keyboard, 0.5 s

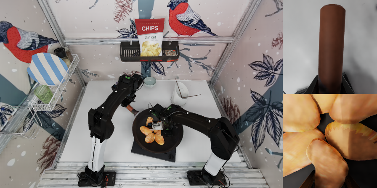R 150 803 358, 8 100 5, 14 -6 99, 42. L -115 701 510, -29 94 19, 59 2 81, 31. Camera 884, -1 77 64, 100 1 0

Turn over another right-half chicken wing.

R> r1 w1 x5 L> x7
